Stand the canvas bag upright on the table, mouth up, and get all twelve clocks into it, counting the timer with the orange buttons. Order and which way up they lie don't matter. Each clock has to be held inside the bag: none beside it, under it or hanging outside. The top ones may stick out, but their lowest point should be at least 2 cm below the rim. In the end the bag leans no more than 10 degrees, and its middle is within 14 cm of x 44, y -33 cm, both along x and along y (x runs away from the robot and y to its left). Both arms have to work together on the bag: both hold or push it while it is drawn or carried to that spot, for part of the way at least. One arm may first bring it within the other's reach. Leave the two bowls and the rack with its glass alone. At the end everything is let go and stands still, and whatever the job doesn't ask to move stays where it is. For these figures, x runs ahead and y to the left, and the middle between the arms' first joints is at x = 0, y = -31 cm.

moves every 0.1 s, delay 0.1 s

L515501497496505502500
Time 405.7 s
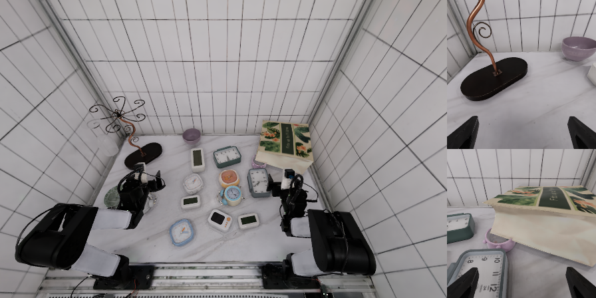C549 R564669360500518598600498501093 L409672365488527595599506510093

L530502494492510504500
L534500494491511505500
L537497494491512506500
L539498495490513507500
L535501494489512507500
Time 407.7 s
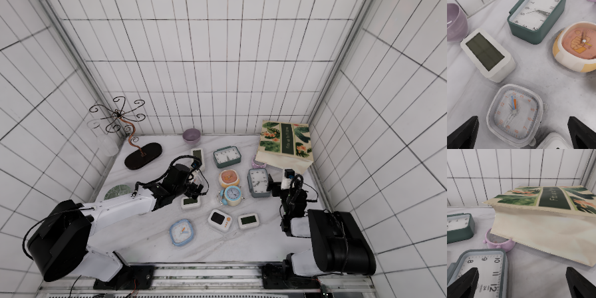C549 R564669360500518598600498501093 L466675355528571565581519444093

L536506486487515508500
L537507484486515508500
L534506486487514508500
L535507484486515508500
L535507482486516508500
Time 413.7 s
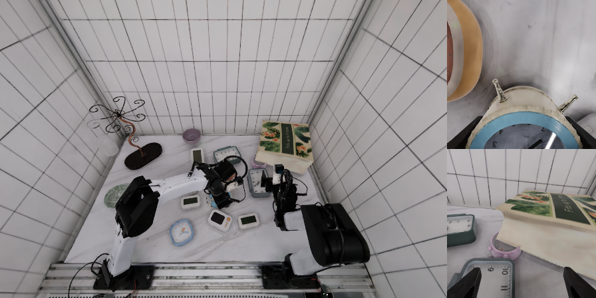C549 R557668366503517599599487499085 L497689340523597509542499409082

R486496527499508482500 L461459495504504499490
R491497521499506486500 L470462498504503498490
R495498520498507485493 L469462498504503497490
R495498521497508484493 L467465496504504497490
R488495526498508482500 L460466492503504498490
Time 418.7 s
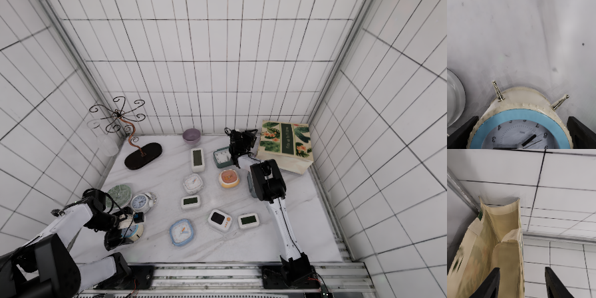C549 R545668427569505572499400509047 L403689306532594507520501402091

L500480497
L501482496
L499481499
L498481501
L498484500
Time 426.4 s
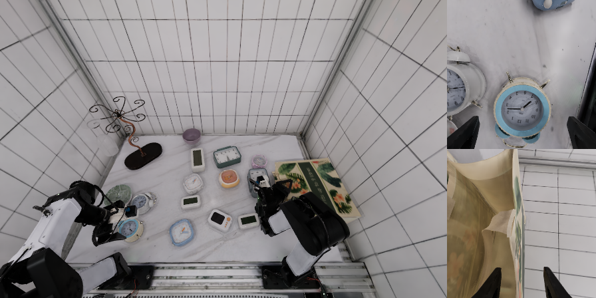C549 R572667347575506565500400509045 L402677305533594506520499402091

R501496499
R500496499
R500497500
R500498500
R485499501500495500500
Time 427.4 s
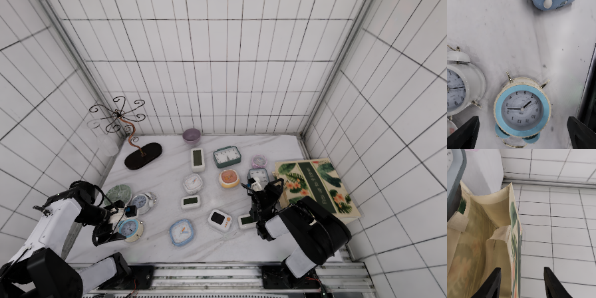C549 R560664347563507577500400509045 L402677305533594506520499402091

R475510513482483511509
R476518514477482511509
R478525512473481510505
R480526510472481510508
R480522509473482511506
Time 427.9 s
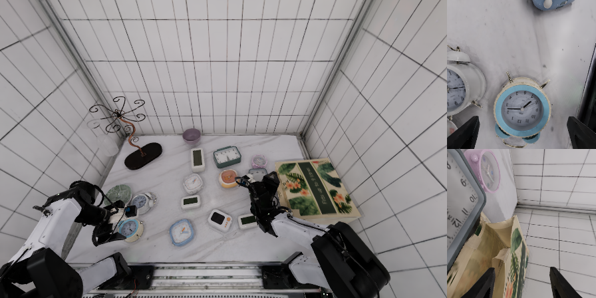C549 R552663353544529585510404527060 L402677305533594506520499402091

R478518508474482512508
R476516508475481513505
R476514507475481514507
R476512506475481515505
R475511505476481514508
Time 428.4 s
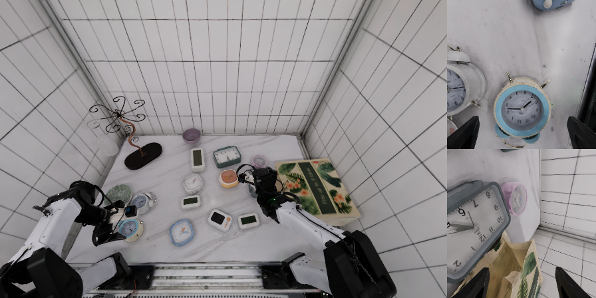C549 R547665358523552582515415550071 L402677305533594506520499402091

R474514504475480513505
R473518502474480513508
R474517502473480513505
R474515501474480513508
R474514500475479514505
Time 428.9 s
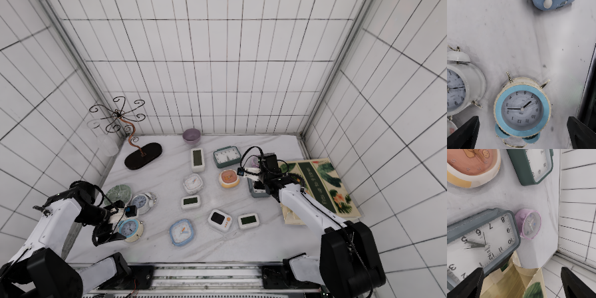C549 R540665364498572569515432572083 L402677305533594506520499402091

R474515498474479514507
R474515497474479514500
R473515496474479514500
R473515494474480515500
R474516492474480515500
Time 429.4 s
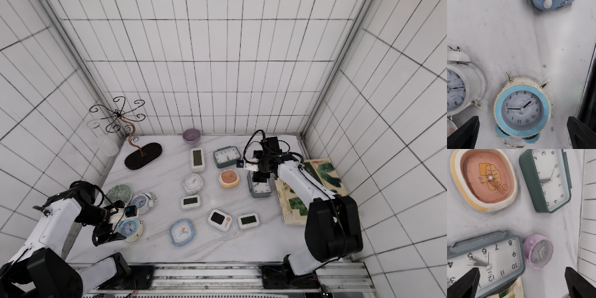C549 R532668370472585545505455589091 L402677305533594506520499402091

R475516491473480515500
R476516490473480515500
R476517489473481516500
R477517486473482516500
R480516484474484515500
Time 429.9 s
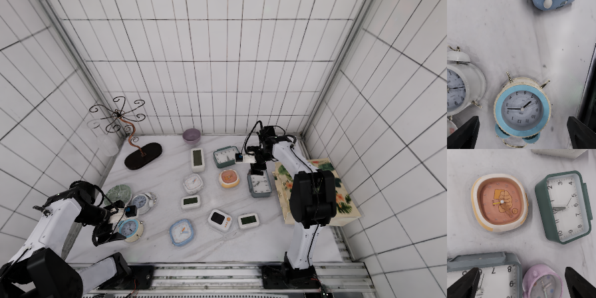C549 R526672375455587520491473596091 L402677305533594506520499402091

R483513482476486513500
R485511481479489511500
R487508480480491510500
R489508481481492509500
R489508483482493509500
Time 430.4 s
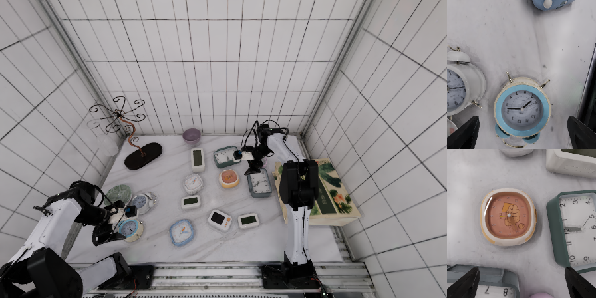C549 R521676377445584499478486597091 L402677305533594506520499402091

R490510483482493509500
R492508483482495508500
R494506482484497506500
R496503481486498505500
R496502481487499504500
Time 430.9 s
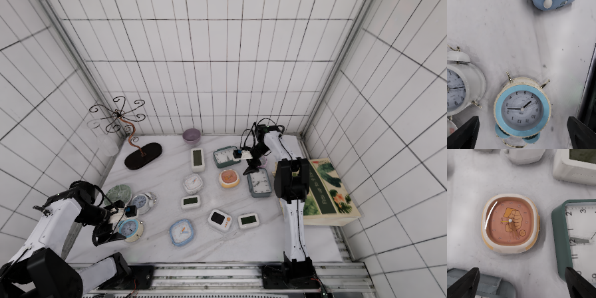C549 R519678377442581489471492595091 L402677305533594506520499402091

R496501484489500504500
R496503486489501504500
R497504487490501503500
R499503489492501502500
R500500492495500501500
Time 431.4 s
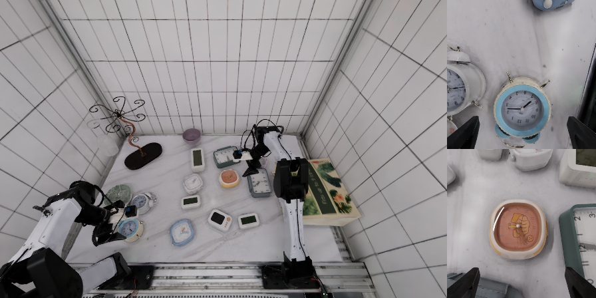C549 R518679374439578482471499596091 L402677305533594506520499402091

R500498496
R500498498
hold
hold
hold
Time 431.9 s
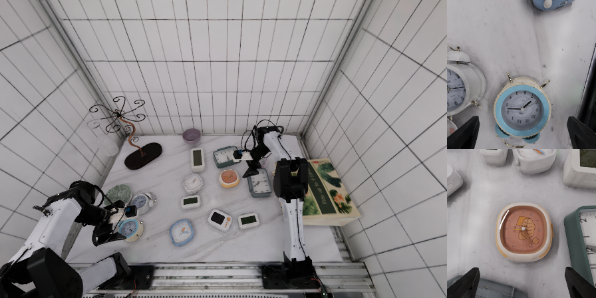C549 R518678373439577481471501596091 L402677305533594506520499402091

hold
R498512500
R495523499500501500500
R492534499
R491536501501502500500
R488533504503503500500
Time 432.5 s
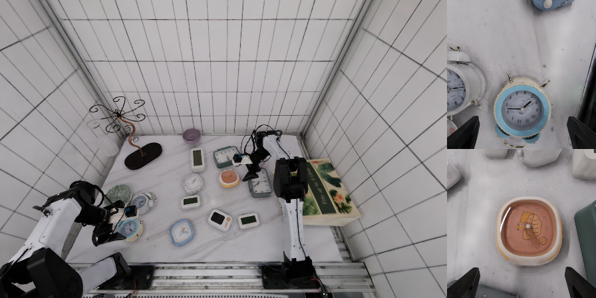C549 R518686371439576479471504596091 L402677305533594506520499402091

R486534504503503500500
R482526503503502500500
R483523504505501499500
R490520504506500497500
R496517505506499496500
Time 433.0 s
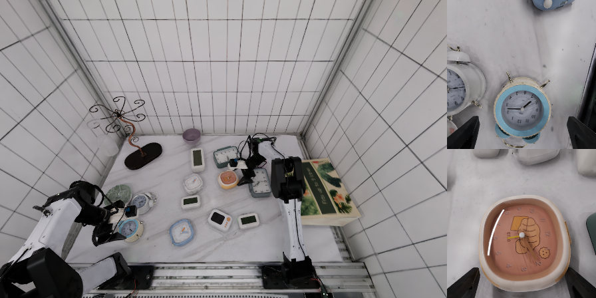C549 R511693369435573479475506597091 L402677305533594506520499402091

R502514507507498495495
R504513508507498495495
R504513508507498495495
R504513508507498495506
R504512507506498495500
R504512507506498495500
R504512507506498495500
R504512507506498495500
R504512507506498495500
R504512507506498495500
R504494506506499495500
R504476506506500495500
R506470505506508495500
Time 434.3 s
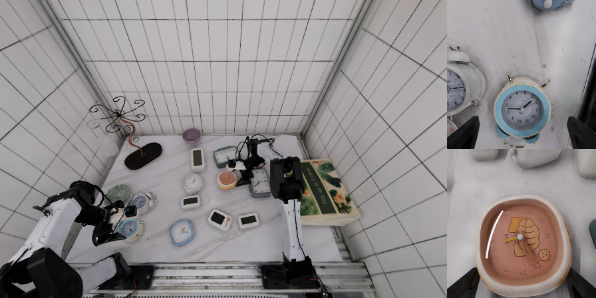C549 R511694369435573479475506597090 L402677305533594506520499402091

R508465504506517496500
R507466502505525498500
R504466505506529501500
R502469511507530503500
R502472513507531504500
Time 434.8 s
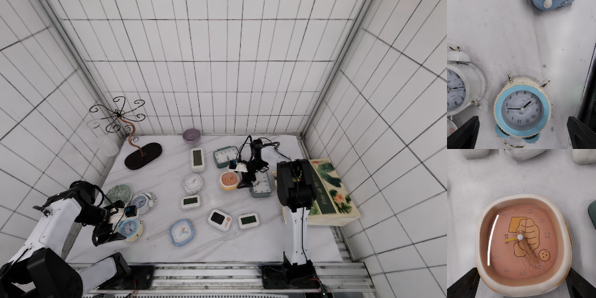C549 R514690365439579493494505600090 L402677305533594506520499402091

R502473515507532504500
R502472515507532505500
R502470516508532505500
R502469516508532505500
R501470515508532505500
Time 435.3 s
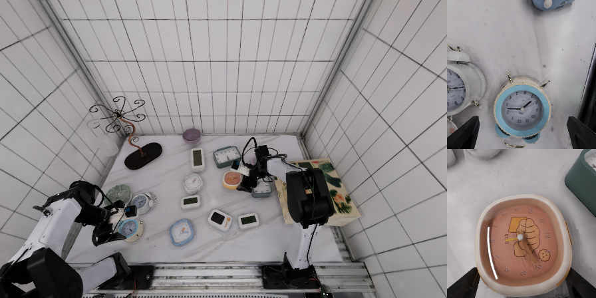C549 R519690363443580518534503594090 L402677305533594506520499402091

R500471514508531505500
R500472513508531505500
R502472513509532504500
R503472513509532504500
R504471513509532504500
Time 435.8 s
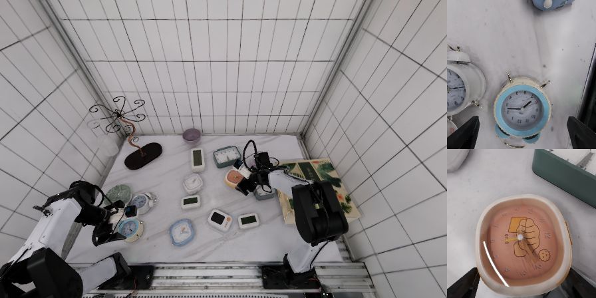C549 R521689361454581536561500579090 L402677305533594506520499402091

R505471514509533504500
R506472512509533504500
R506473511510533504500
R507474510510533504500
R508474510510534504500
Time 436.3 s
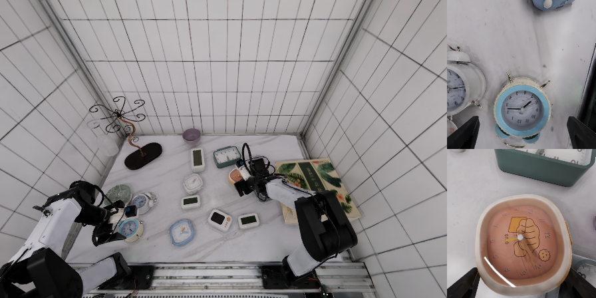C549 R523687360471581551584496554090 L402677305533594506520499402091

R510475509509534505500
R511476508509535504500
R512476507509535504500
R513477504509535503500
R515477503509535503500
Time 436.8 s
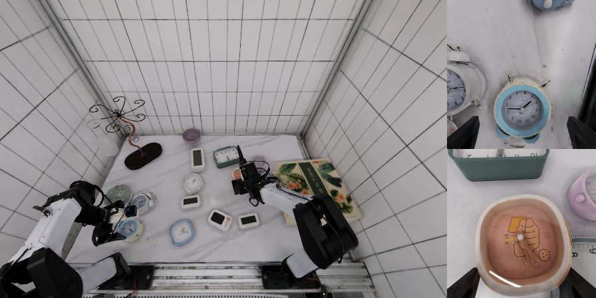C549 R525686359494579561598493519090 L402677305533594506520499402091

R515477503508536502500
R516477504508536502500
R514478505508536501500
R513481504508536501500
R514483501508535500500
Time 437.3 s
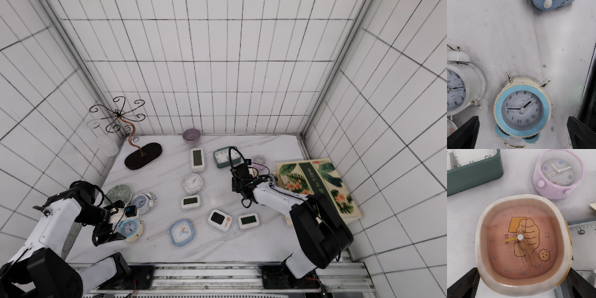C549 R528684357516578560599491486090 L402677305533594506520499402091

R514483499508535500500
R514484498508535500500
R515485497507535499500
R515486495507534499500
R515486494507534498500
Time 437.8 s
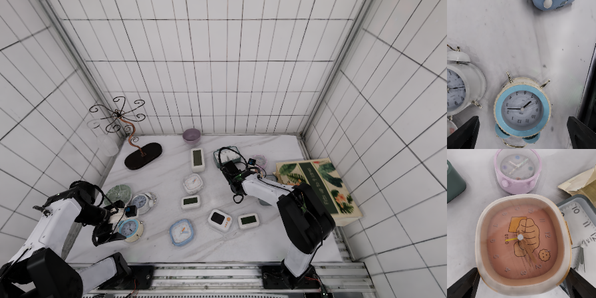C549 R531683356538577552586490451090 L402677305533594506520499402091

R515486492506533498500
R515487491506533497500
R516487489505533496500
R516488488504533496500
R517488487503532495500
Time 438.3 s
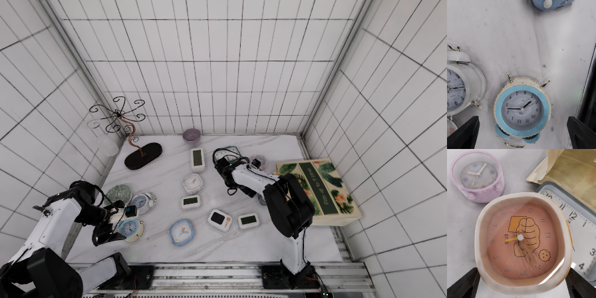C549 R533683355556576534560491420090 L402677305533594506520499402091

R518489485502532495500
R518489484501532495500
R519490483500532496500
R516490484500524496500
R514490484499516496500
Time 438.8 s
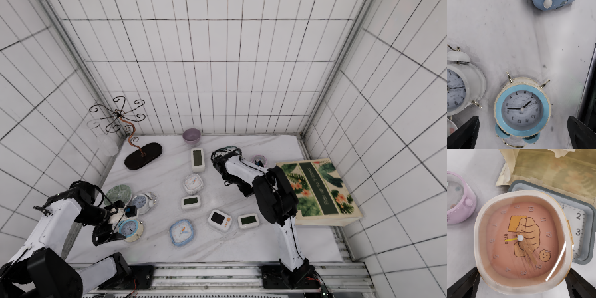C549 R535683354565574517532493406090 L402677305533594506520499402091

R511490485498509497500
R509491488497506497500
R508492491498505497500
R507492492497504497500
R506492494498503498500
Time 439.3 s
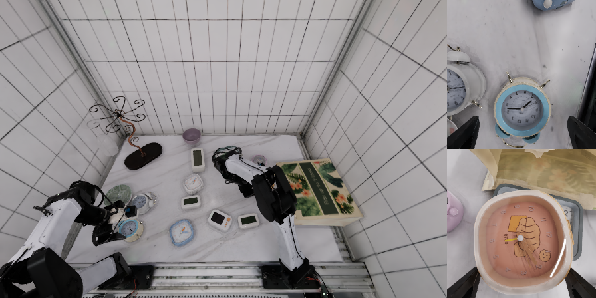C549 R536682351567573511524493403090 L402677305533594506520499402091

R504493497
R502494499
R500495501
R500496502
R500497502
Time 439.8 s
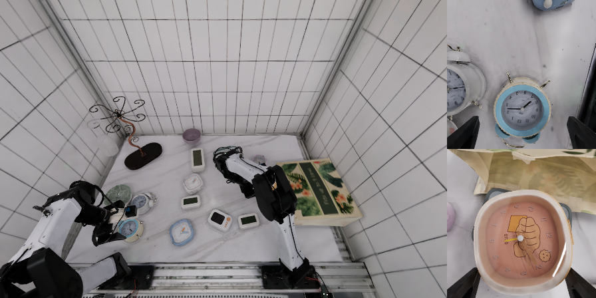C549 R538681350569572507521490403090 L402677305533594506520499402091

R500498502
R500498502
R500498502
R500498502
R500498501
R500498501
R500498501
R500498501
R500498501
R500498501
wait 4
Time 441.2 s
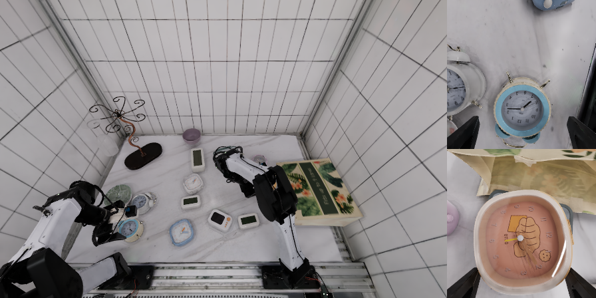C549 R538680350569572508521491403090 L402677305533594506520499402091

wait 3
R505500500502503503500
R510498501504506507500
R517497503505507509500
R521498506504507510500
R522502507502505508500
R522505508500502506500
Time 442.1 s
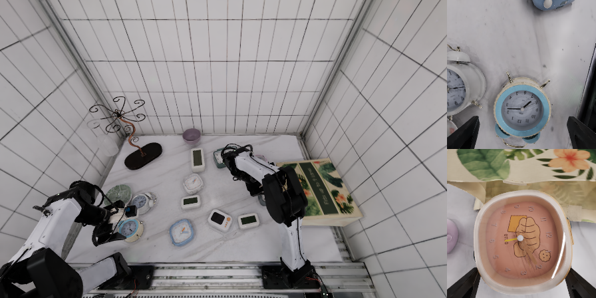C549 R546678351565576508514498401090 L402677305533594506520499402091

R522507508499500504500
R523506509499499504500
R523505510500499503500
R523504511501498503500
R523505512501498502500
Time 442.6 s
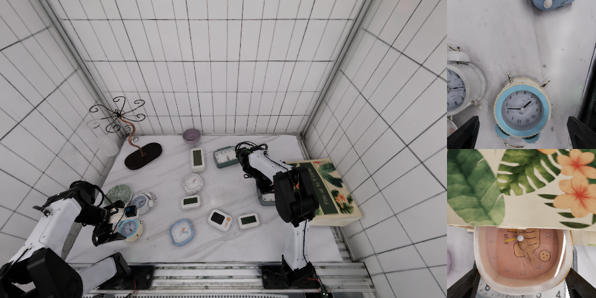C549 R556680353564577505512496401090 L402677305533594506520499402091

R523504513502498502500
R515503512502498501514
R507502509502498501500
R500500508502498501500
R497502506
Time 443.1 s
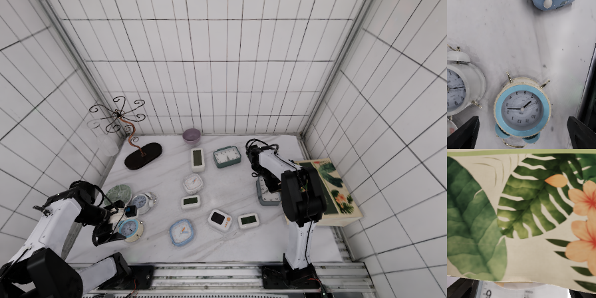C549 R565680355563577505513496401092 L402677305533594506520499402091

R497503505
R497503505
R497503504
R497503503
R486503498501499498500
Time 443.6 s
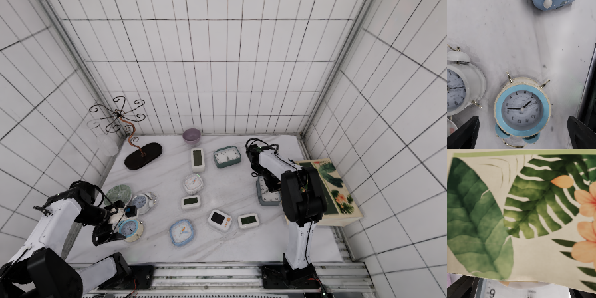C549 R564680356563577507514497401092 L402677305533594506520499402091

R474502495502498494500
R471504493503497489495
R476507491503497485495
R492513492502499481492
R503517493502499478492
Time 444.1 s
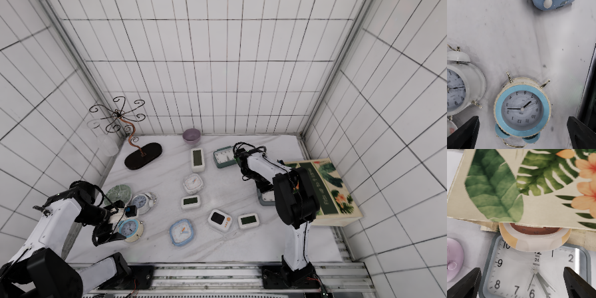C549 R554680356567572516520502402086 L402677305533594506520499402091

R508518494503499476492
R508516496504497476492
R505510498504498482492
R504506499503499488492
R503503500502500493492
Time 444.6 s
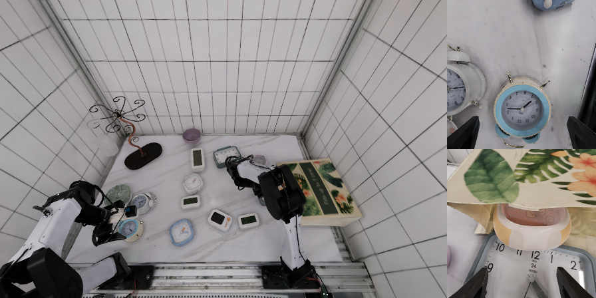C549 R555685354581555520523500403071 L402677305533594506520499402091

R503504498500500495492
R502505497499500496492
R502506497498500496492
R501506497498500497492
R501504496498500498492
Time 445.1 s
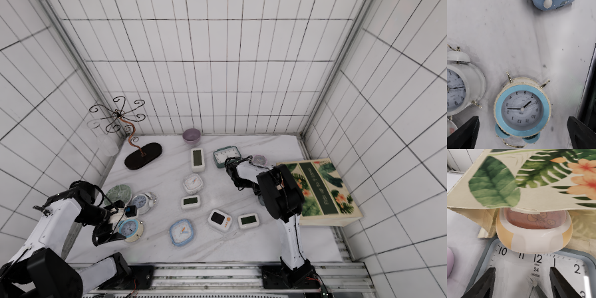C549 R556685355584551521523502403055 L402677305533594506520499402091

R500501497498500498492
R501500498499500499492
R501500498499500500492
R500500499499500500492
R500500499499500500492
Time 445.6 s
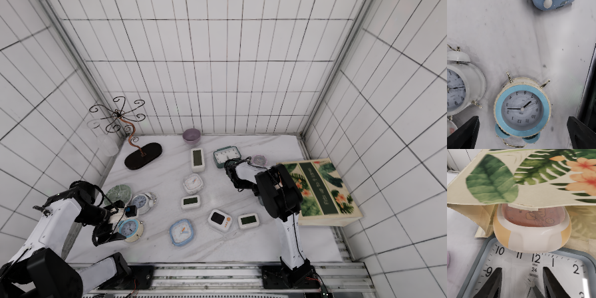C549 R556685354584549521524501403041 L402677305533594506520499402091

R500500499499500500494
hold
hold
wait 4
R508501502
R516501504500500498500
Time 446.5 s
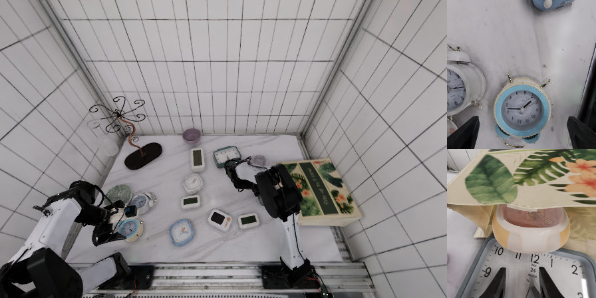C549 R556685354585549521524500403035 L402677305533594506520499402091

R523500506501500497500
R526501508502501498500
R527501509503501499500
R525501509503501500500
R523501509504501501500
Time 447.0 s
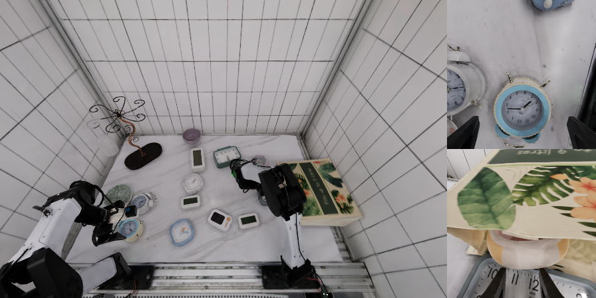C549 R565685355588542521525497403035 L402677305533594506520499402091

R522502510504501501500
R500497505502500505500
R480492500500499509500
R468488497499498512500
R463484496496492511504
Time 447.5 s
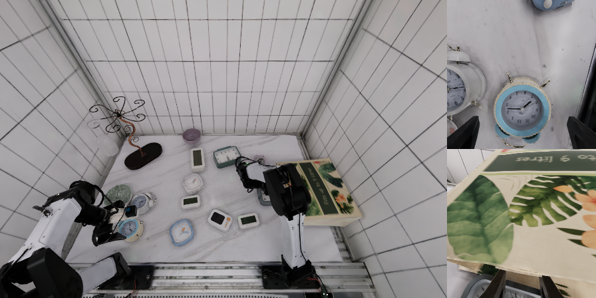C549 R567685356588543521525495403034 L402677305533594506520499402091

R465481496493487508500
R472480497491483505507
R476482498488480503505
R478487499487478501507
R478488503488477502505
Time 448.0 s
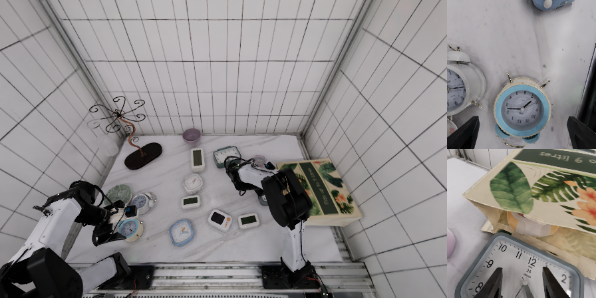C549 R554680353581550531543485411043 L402677305533594506520499402091

R477489505488476502507
R477489506489475503505
R477490507489475503507
R478491507489474503505
R478492508489474503507
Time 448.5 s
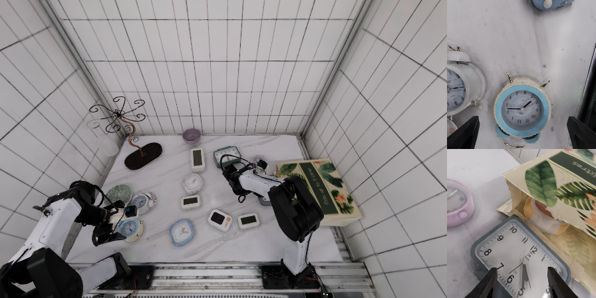C549 R548678352571557542566467432054 L402677305533594506520499402092

R478492508490474503505
R478492509490474503507
R479493509490473504505
R480493509490473504507
R481493508490473504505
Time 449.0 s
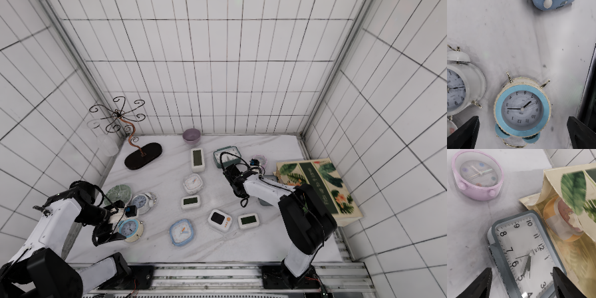C549 R543678351557566549582455466066 L402677305533594506520499402092

R482493509490473504507
R483494509491473504505
R485494509491474504507
R487494509491474505505
R487493510491474505507
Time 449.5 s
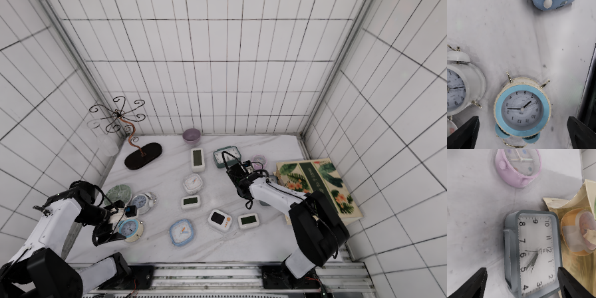C549 R540679351543575550587451499076 L402677305533594506520499402092

R488493510491473505505
R488493509491472505507
R489493509491472505505
R490493509492472505507
R491493509492472505500
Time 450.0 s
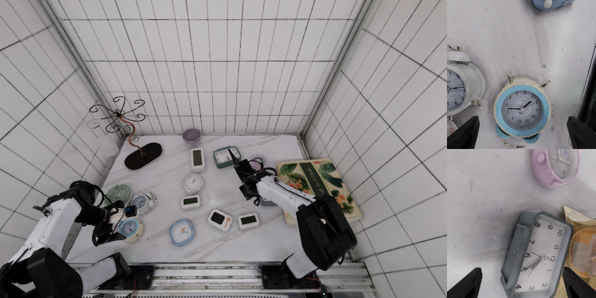C549 R540681350529585544582454533087 L402677305533594506520499402092

R492491509492472505500
R493489510492472506500
R493487511492471506500
R494488512492471506500
R495490511492471505500
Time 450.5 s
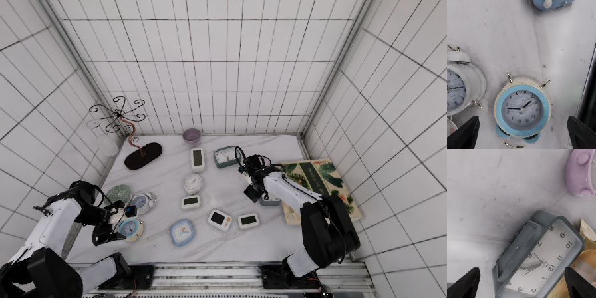C549 R541682350517593534568464564090 L402677305533594506520499402092

R497494509491471505500
R499496508490471504500
R501496507490471504500
R503495507490471504500
R504495507490471505500
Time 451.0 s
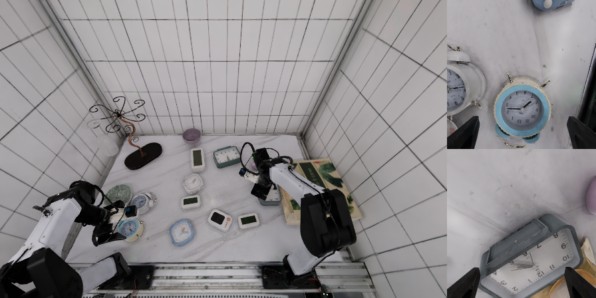C549 R545682351509597521545478587090 L402677305533594506520499402092

R505495506490472505500
R505495505491475505500
R503495504493478505500
R502495504494481505500
R502495505495483505500
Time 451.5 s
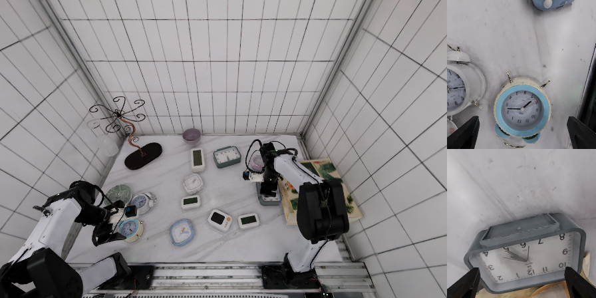C549 R549683351505600506519493598090 L402677305533594506520499402092

R503495505496485505500
R503495505496485504500
R501495505498489504500
R498495506500493505500
R497496506501496505500
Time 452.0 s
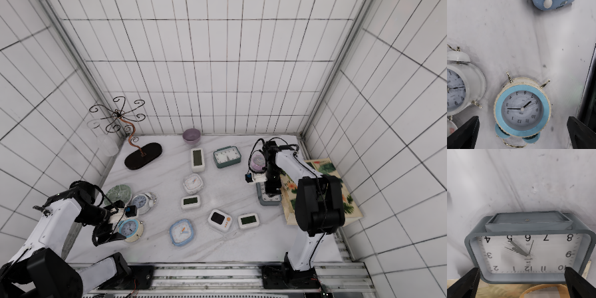C549 R552683350505600498503502600090 L402677305533594506520499402092

R496495507502498505500
R496495508503499505500
R496495509504499505500
R496496508503499504500
R497497507503500503500
